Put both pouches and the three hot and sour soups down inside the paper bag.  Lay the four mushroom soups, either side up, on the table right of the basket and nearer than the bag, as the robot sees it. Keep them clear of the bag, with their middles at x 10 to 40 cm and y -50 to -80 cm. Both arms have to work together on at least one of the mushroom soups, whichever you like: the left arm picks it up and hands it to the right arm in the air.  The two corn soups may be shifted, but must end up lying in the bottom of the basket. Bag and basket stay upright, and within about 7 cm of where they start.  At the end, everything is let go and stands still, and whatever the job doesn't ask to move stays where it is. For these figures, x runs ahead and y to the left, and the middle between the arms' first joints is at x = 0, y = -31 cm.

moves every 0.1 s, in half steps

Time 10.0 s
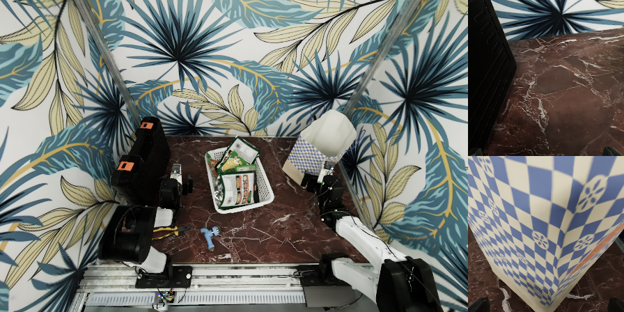C552 R594673367519535592598501480089 L437693375488535593599516507090

R488488476490494498492 L503486497496512501494
R476476451480488497492 L506470492491524503494
R473468445480488497495 L509462492493528504500
R450448467473482498493 L516444499493536504493
R434456485460478496493 L527448502487544504493
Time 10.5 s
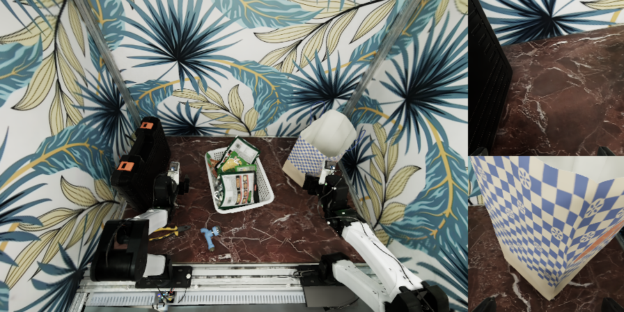C552 R589666361513543590599498487078 L437688374498539592598517495080

R414454502451476497489 L532446502483552505490
R404458506448476497492 L538440502482556504493
R409468503452478499490 L542450498482554504490
R419480496455482499493 L541458494483550502493
R430484490458486499500 L540466490483546502500
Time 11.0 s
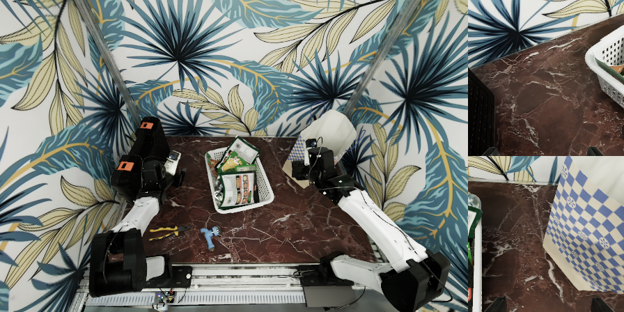C552 R569655366499563577600496504063 L441676377521546586593518468066

R428478491460486499500 L536462491484542501493
R425474494465486500500 L534454495487542501493
R425474494465486500500 L533458497486540500500
R425476494466486499500 L530464494486540500493
R424478492466486499500 L531466492484540498493
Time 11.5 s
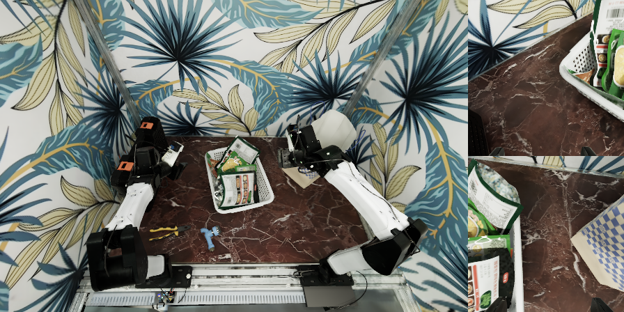C552 R553647370491576564599498515063 L445666378538551577583517447055

R424480489466484499500 L530464491486540500500
R423484485466484499500 L531462490487540498500
R423486482465482498500 L531460487487540498500
R421490478465482498500 L532462484486540497500
R451502475470488498500 L534454484486546497500
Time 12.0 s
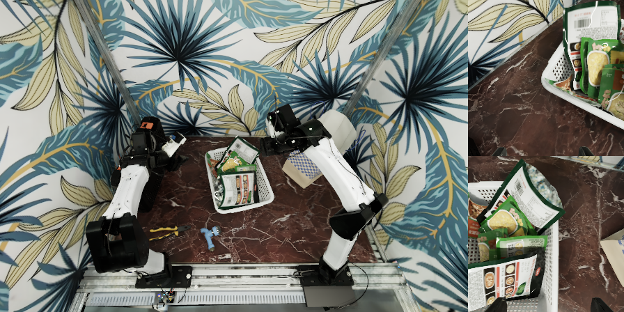C552 R535640373483584552596504527063 L450657380552556564570515430053

R483514467476494495500 L537450481485550495500
R508518465480498494500 L532466478486538494500
R508508476489500497500 L532470470487538493500
R500502486494500500500 L532474467486536491500
R499500490 L532464475489536491500
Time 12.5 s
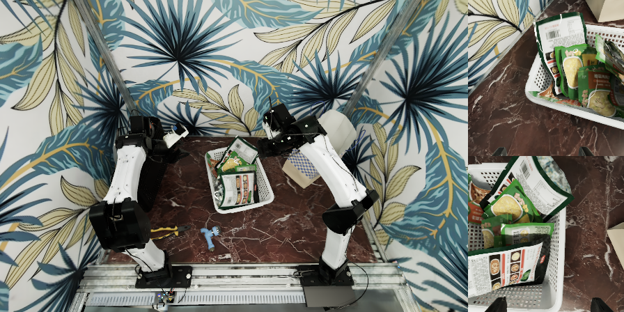C552 R535642370484588544596504528063 L454649380564559549553512416053

R499500493 L528474477489528491500
R499498496 L528480471489526491500
L526484472489524491500
L526480478492522491500
L525480479493520490500
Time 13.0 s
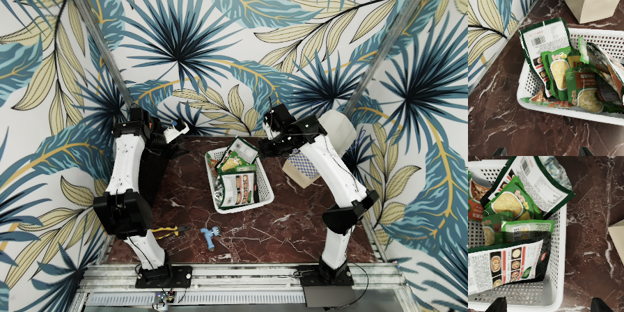C552 R535642369484589543596504528063 L455646380569561539542510410053

L526480478492520488500
L527478480492520488500
L529480481492520488500
L525486479493516490500
L522492479493512490500
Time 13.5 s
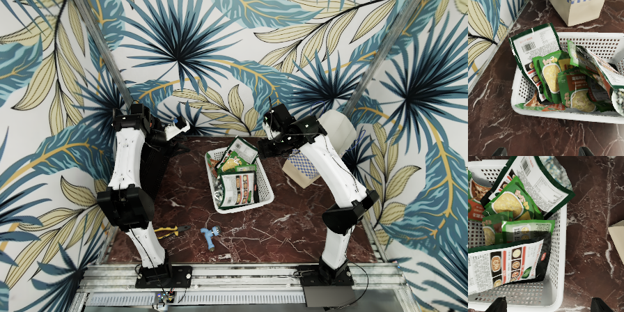C552 R535642369484589543596504528063 L457643379572561533535509407053

L519494482493508490500
L517492486496506490500
L517490489496506490500
L516490491496506490500
L514492492497504491500
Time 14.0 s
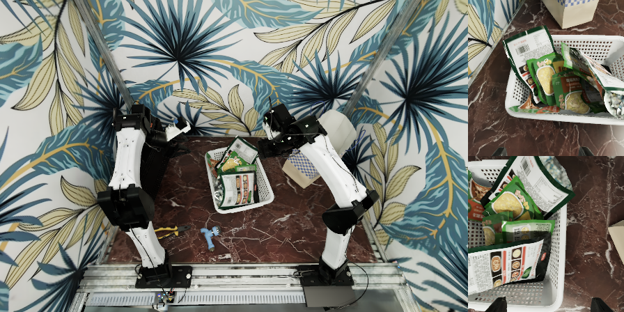C552 R535642369483589543596504528063 L458643377574560530533507406053

L509496495497502494500
L503498497
hold
hold
hold
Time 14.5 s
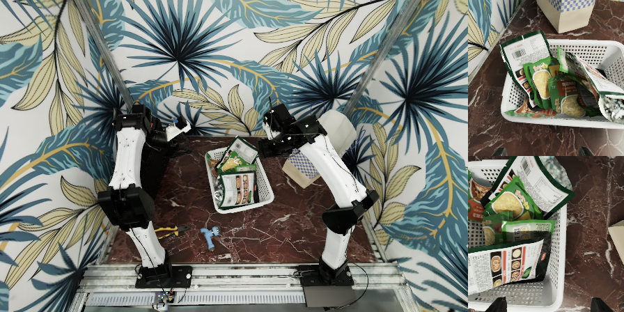C552 R535642369483588544596504528063 L459642376576558529532505405053

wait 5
R493500504499484501500
R487498507498470504500
R484498509500456506504
R484500509498450507500
R483502508500446508507
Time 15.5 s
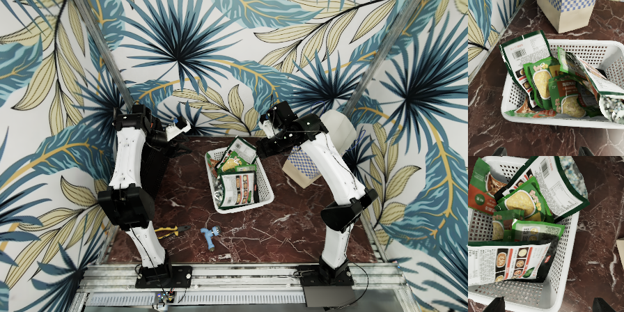C552 R532642370473588539589507545067 L459642377576558529532505405053

R479502506501444510505
R476506501501442510506
R474504502503440511500
R476504501504440513506
R476506498502440514505
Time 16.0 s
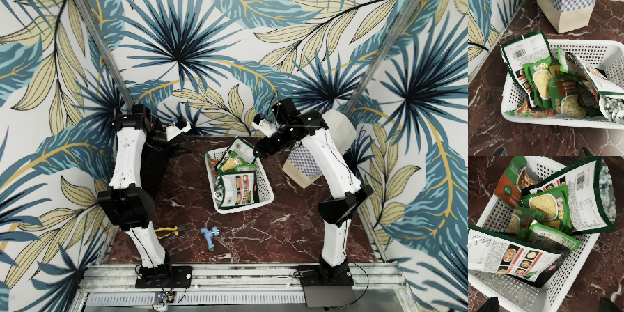C552 R529643373457586529570511571076 L459642377576558529532505405053

R478510491502442514506
R476512487502442514500
R478516482502442514506
R476518481501442516505
R476522481502442517507
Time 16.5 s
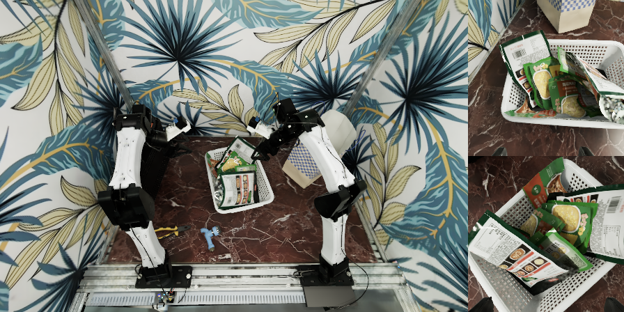C552 R525646373444581515543513589085 L459642377576558529532505405053

R477522478502442517505
R477526475504442518500
R475532474502442520500
R475538471502444520500
R474546470501444521500
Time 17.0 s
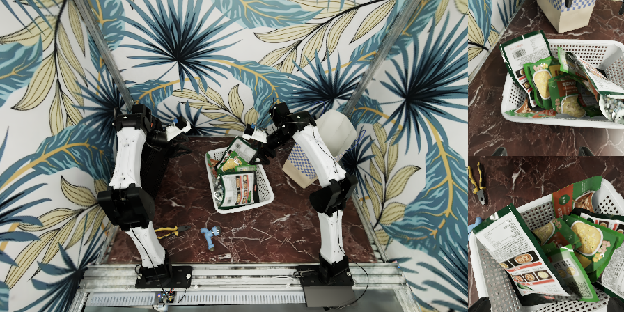C552 R520652372434575499510510599088 L459642377576558529532505405053

R473554468501444521500
R471558469501444521500
R471560467499448523500
R474556467498454521500
R478544465498460518500
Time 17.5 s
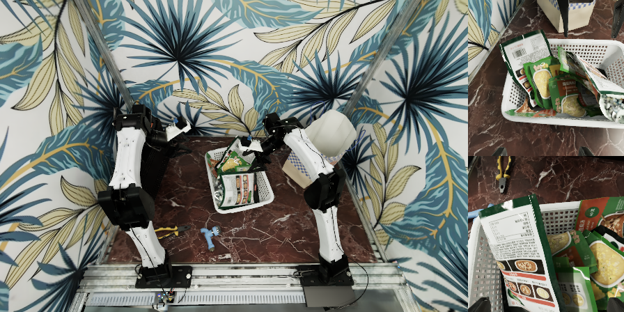C552 R515664370430569482480505598088 L459642377576558529532505405053

R478532468497466517500
R481526468494472514500
R484522468493476513500
R488514470491480511500
R489508471491484511500
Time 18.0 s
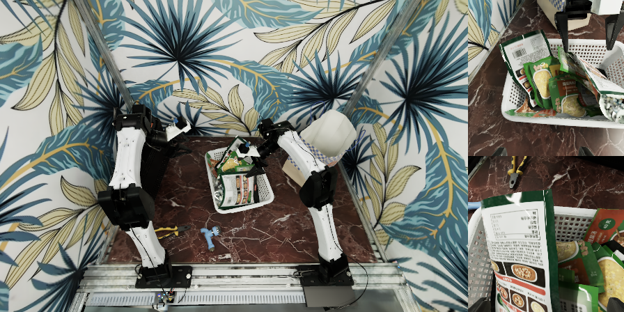C552 R512670369430566474466500594088 L459642377576558529532505405053

R489508471490484510500
R491510470488486508500
R492510471487486507500
R495504472486490505500
R497498473487494504500
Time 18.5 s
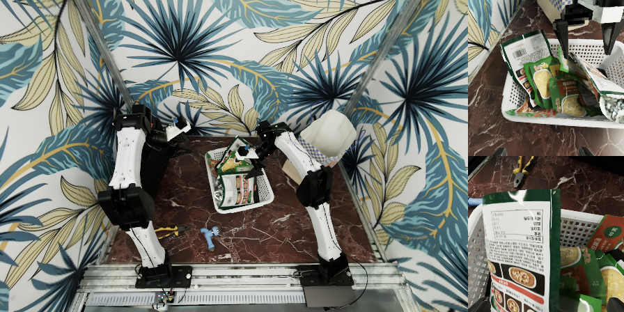C552 R511672368430565471459498591088 L459642377576558529532505405053

R499496473486496502500
R499494473486498502500
R501494475486498502500
R501494475486498502500
R501494477486498502500
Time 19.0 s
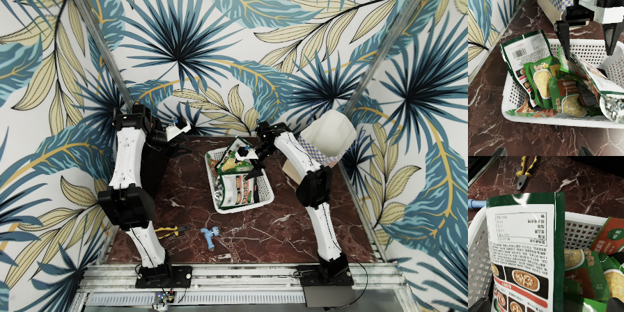C552 R511672367430564468459500591088 L459642377576558529532505405053

R502494482490498501500
R502496487493498501500
R500498494
hold
hold
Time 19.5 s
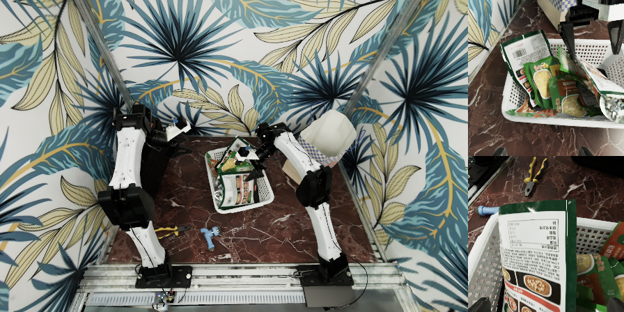C552 R511671364429561465458504591088 L459642377576558529532505405053

R498502504
R500502506
R500502506
R500502503
R500504503
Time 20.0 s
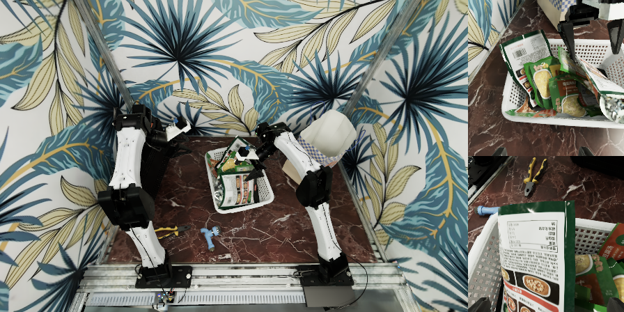C552 R511671364429561465458503591088 L459642377576558529532505405053

R500504503
R500504503
hold
hold
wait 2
R487526495
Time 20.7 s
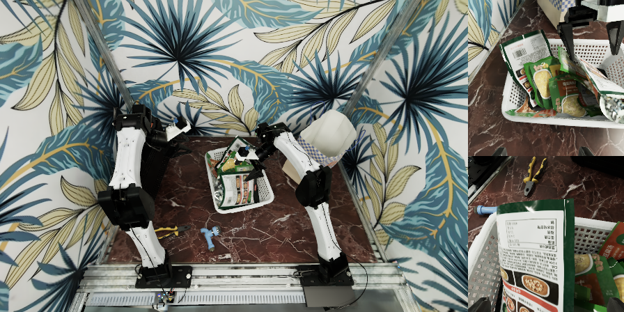C552 R511672365429561465458503591088 L459642377576558529532505405053

R475552491
R478548491
R463526491508502503500
R456506495515504507500
R462498495514504506500
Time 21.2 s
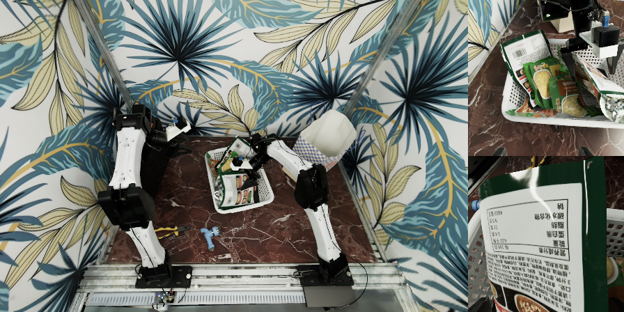C552 R506685360432561461457509590088 L459642377576558529532505405053

R470488501514504506500
R484478509513504505460
R495476510510504505460
R500474508508504503460
R498486510513502502460
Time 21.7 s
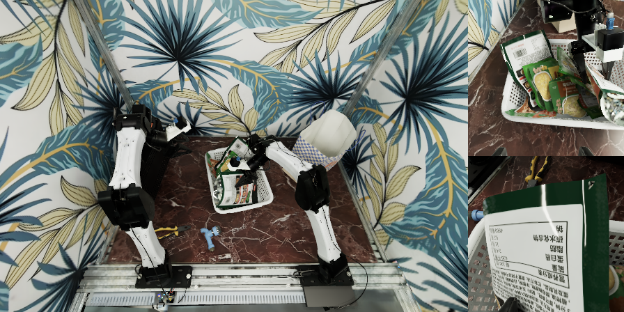C552 R504682358430559461459511590041 L459642377576558529532505405053

R497494511514500500460
R492510521521498502466
R486526532527496502476
R486526532527496502478
R493498534528498504479
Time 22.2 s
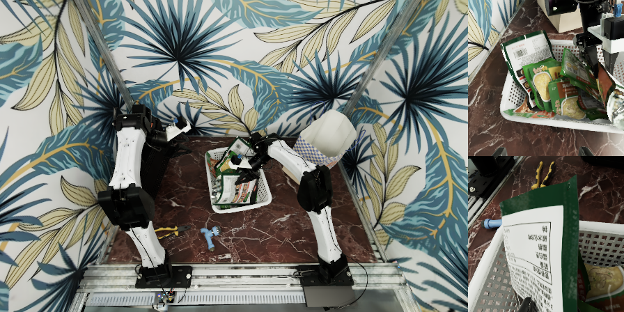C552 R504678356429558460460514591022 L459642377576558529532505405053

R499468537530500505479
R505440537531504507490
R510416537529506508490
R513394529525510509490
R515368524522514512490
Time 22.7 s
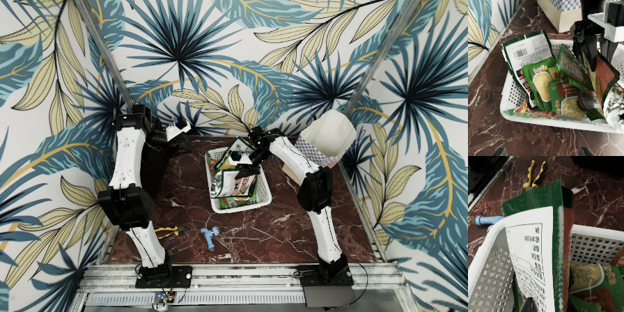C552 R504672360429562467461505592019 L459642377576558529532505405053

R514346515517522512490
R513326507514530512490
R511352497511526512490
R512340492511530512490
R512332492511534512490
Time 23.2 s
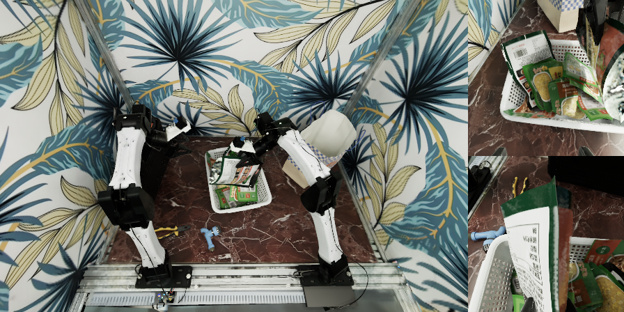C552 R506654363425563479475502597018 L459642377576558529532505405053

R509358497511528512490
R507390493511518512490
R505434487505510509490
R503450489507506507490
R500450492510504510490
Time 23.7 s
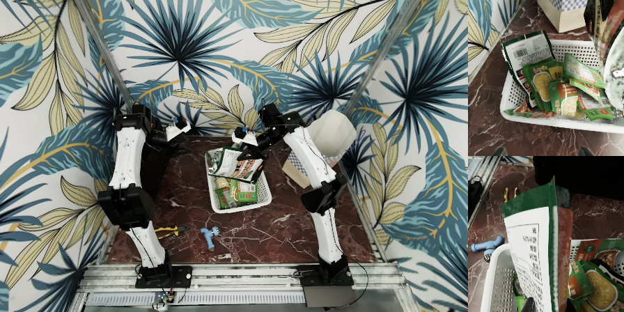C552 R506645364424563486484502599018 L459642377576558529532505405053

R500446492512502510490
R500446494514502512490
R499452496514500512490
R499466499511500509490
R497486500504498504490
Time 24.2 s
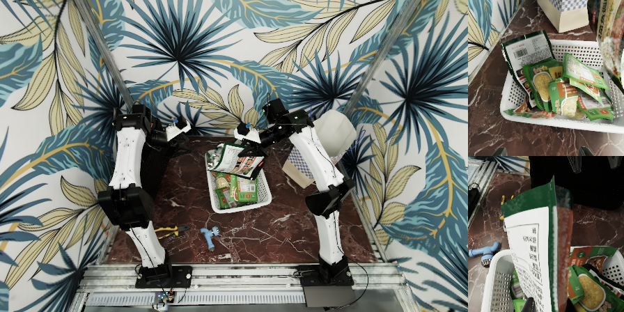C552 R507637362421560492486495599018 L459642377576558529532505405053

R496508504
R494514505
R494520505
R494524505493498498490
R497520503
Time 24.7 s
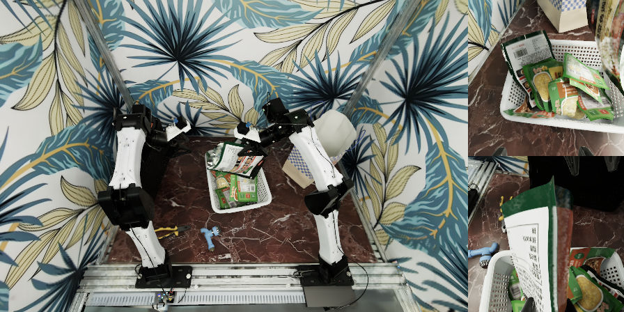C552 R507637363420560492486495599018 L459642377576558529532505405053

R497512500
R499506499
R499506499
R500506500
R500504500
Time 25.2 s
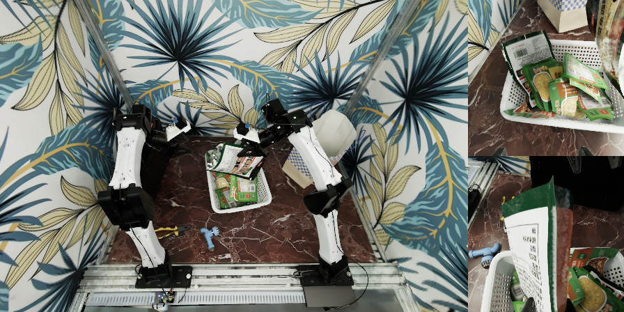C552 R506638363420560490485496599018 L459642377576558529532505405053

hold
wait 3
R517476512504512502490
R535454522506526503490
R542440527508532503490
R556410533517540506490
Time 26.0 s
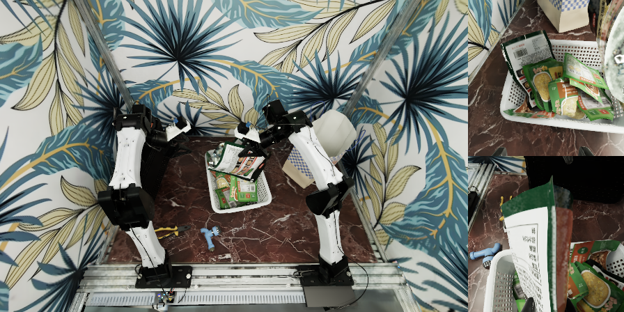C552 R508639365420560493492501600018 L459642377576558529532505405053

R564386536524544508490
R560394531522542506490
R563400534522544506490
R565402537522548506490
R560410534521544505490
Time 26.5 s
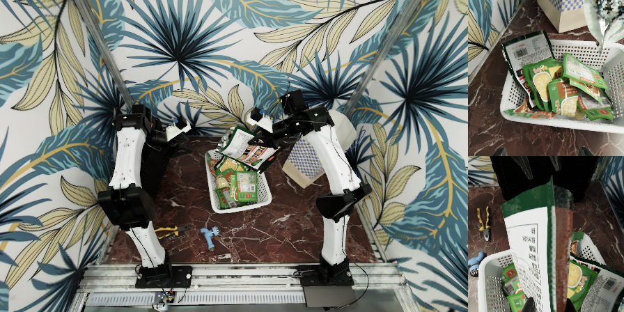C552 R517626370419558513513496599017 L459642377576558529532505405053

R567404536524548505490
R570402539525552506490
R563408537525546506490
R571398537529550508490
R575394539531552509490
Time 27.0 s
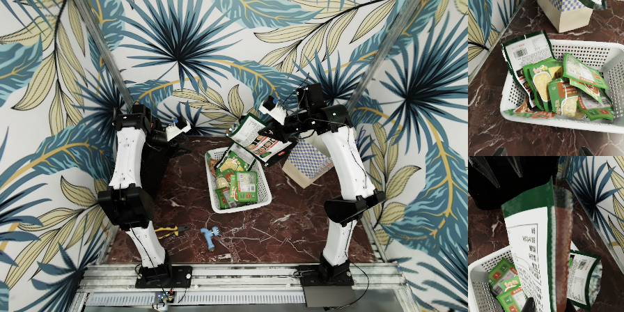C552 R526618374423556532534493594017 L459642377576558529532505405053

R566404534529546508490
R574400537531550509490
R580398538531554509490
R570408536529548508490
R578400536534552509490
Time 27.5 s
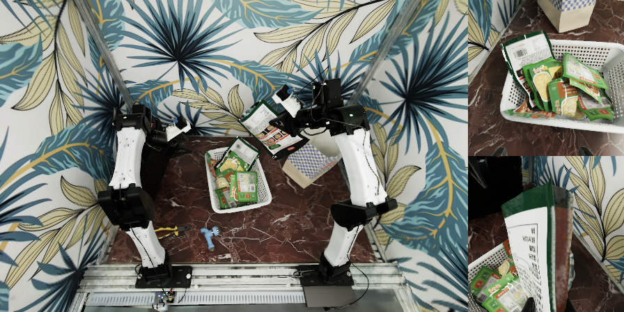C552 R535610378431552550554490584017 L459642377576558529532505405053

R587392536535556511490
R577398532534550509490
R587390531536554512490
R594386532539558512490
R581390525538552511490
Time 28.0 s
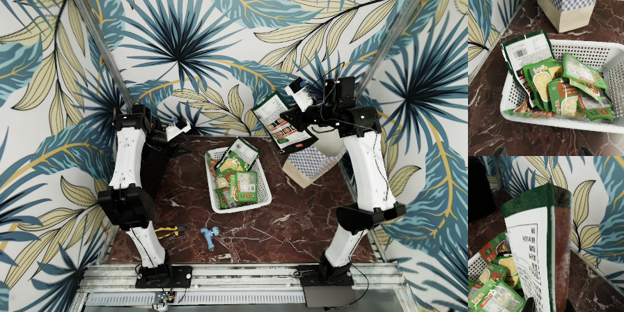C552 R545605383443549566571489570017 L459642377576558529532505405053

R594386527539556512490
R600384527539560512490
R588394524538552511490
R600392524538556511490
R607388523541560511490
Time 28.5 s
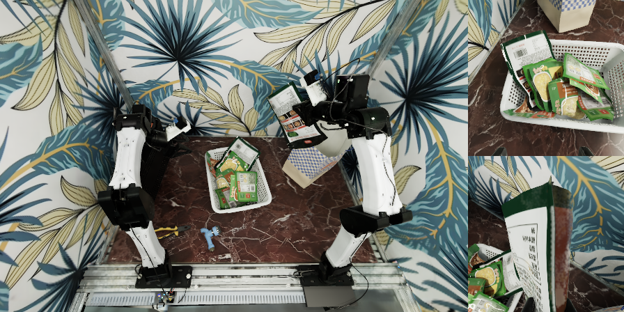C552 R556600387457545578584488553017 L459642377576558529532505405053

R593392517539552510490
R604390517541558511490
R613390517541562511490
R600394513539554510490
R610398514539558510490
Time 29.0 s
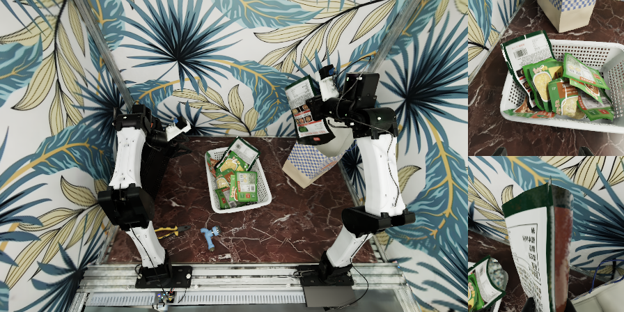C552 R568598391475542587594489532017 L459642377576558529532505405053

R617400516539560510490
R607400514539556510490
R616408517539558510490
R620416522538558508490
R617422524537556507490
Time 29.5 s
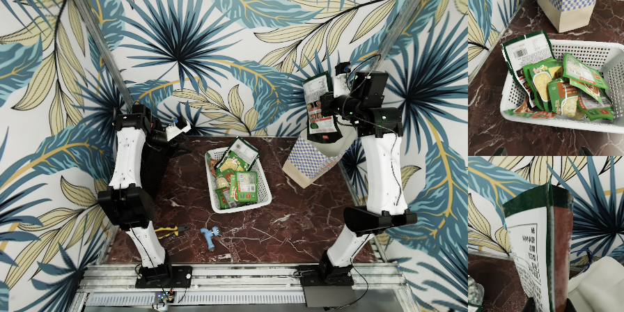C552 R582596395493539592599491511017 L459642377576558529532505405053

R622430525535558508490
R621442529531558509490
R618454534528558509490
R615470534524560511490
R612478531522560512490
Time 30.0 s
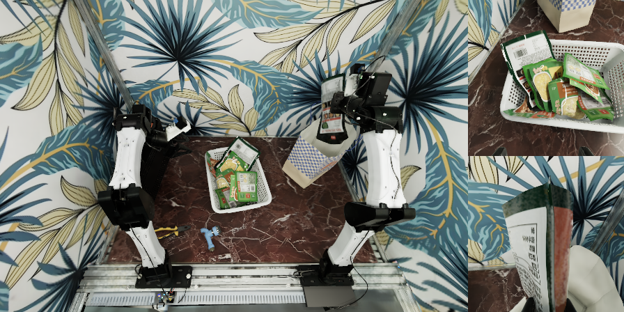C552 R597601400512542590599496488017 L459642377576558529532505405053

R600466521525556512490
R592478515522554515490 L517510503489496500495
R582496514518554516490 L532520505476492498495
R569496512517550515490 L535524508472490499500
R560510514514546515490 L538530511469488499500
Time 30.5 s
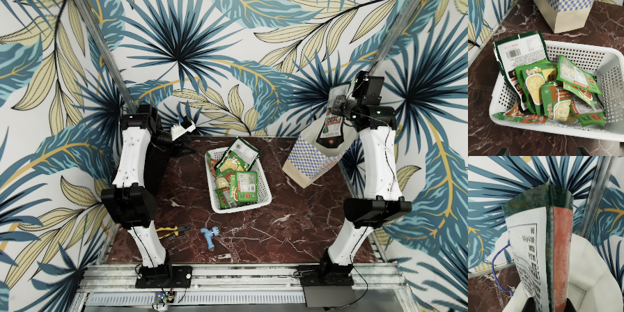C552 R605611404524549584595505470017 L464644377576560525534496406049

R556522516509544516490 L534530512467486501500
R555532514505542517490 L534528512467484501500
R552534517505540517490 L536528512469484502494
R552542517501538516490 L535530511469484502494
R548548515498534516490 L536530512469482502500
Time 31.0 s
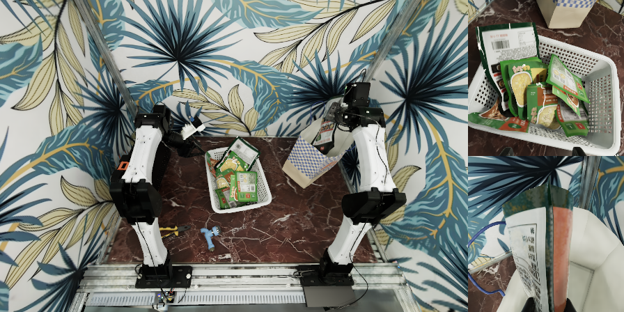C552 R607626406525561575590514458017 L472649377575564518540478411043

R545524513504530510490 L525522512476486501500
R541528514504526510490 L525522512476486501500
R539532515501524510490 L528524512474486502500
R538544519500524511490 L535528511472484502500
R538530519503524506490 L529524508477488502500
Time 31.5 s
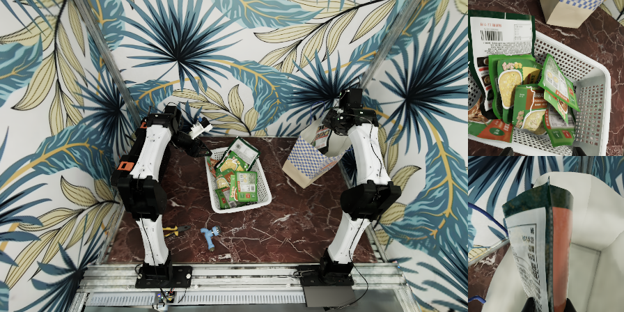C552 R608640408521571567585520452017 L478654378574566512546464419043

R536538518500524506490 L528526509477486502495
R535540519500524506490 L528526509476486504495
R536550521498524507490 L535530511473484503500
R538536517500522503490 L529526511479488501500
R539542518499522501490 L528530509477486502500
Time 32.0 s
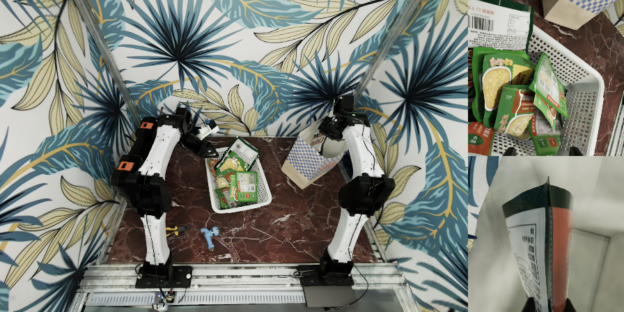C552 R608654410517579558581522446017 L484658378573568507551452428039

R538544519499522501490 L529532511477486502500
R538554519497524503490 L537538509472486502500
R536540518499522499490 L531532509477488502500
R536546518499522496490 L529536511477488502500
R536548518500522494490 L529538508476486504500
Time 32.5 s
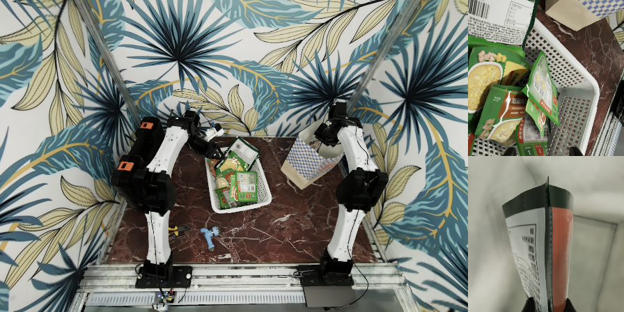C552 R608667411514586550577522441017 L490664379573569501555442440039

R538556519497524494490 L535544508473486503500
R538556519499524493490 L542556507467484503500
R538548519500522492490 L541560508467484503500
R538530517503520489490 L535556508470484503500
R538502517507518487490 L522540506480488502500
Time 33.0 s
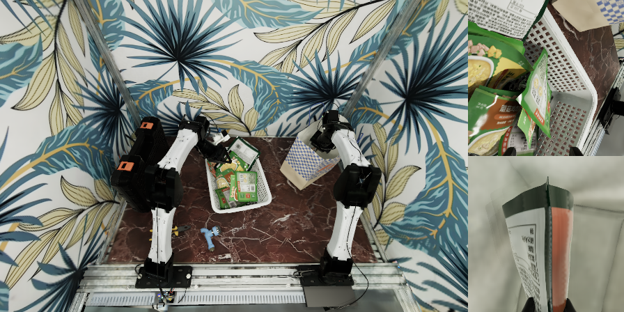C552 R608681412513590542574520435017 L497673379572569493560433457039

R538496517509518486490 L517534503483490502500
R538498514507518485490 L516534499483492502500
R536502512507518485490 L517540498482494501500
R538506511505516485490 L517542495482494501500
R539506510503516483490 L514538495483496502500
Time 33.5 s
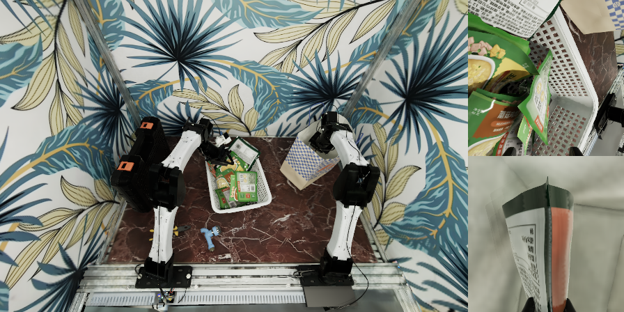C552 R608684412513590541572520434017 L499678379572569491563431465039

R539502510503516483490 L514532495484496501500
R538498511506516483490 L514530495486496500500
R539496510506516483490 L516528496486496500500
R539492510508516482490 L514524495489498500500
R539490510508516482540 L511520495490498498500
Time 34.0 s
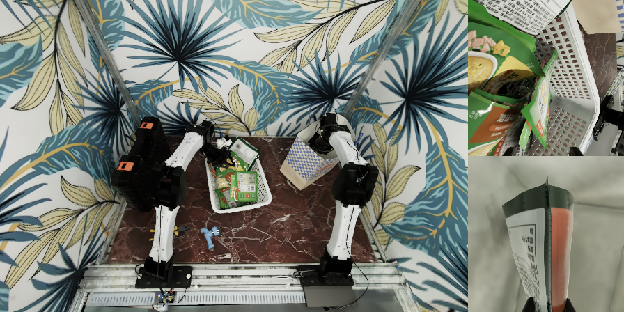C552 R608686413513591540572520433021 L501681379571570489564430470039

R541490508506516480540 L510516496493500498500
R542488507505516482530 L509512495
R540490501503514483500 L507512493
R540490501502514482500 L507512493
R534492501503512483500 L506512495
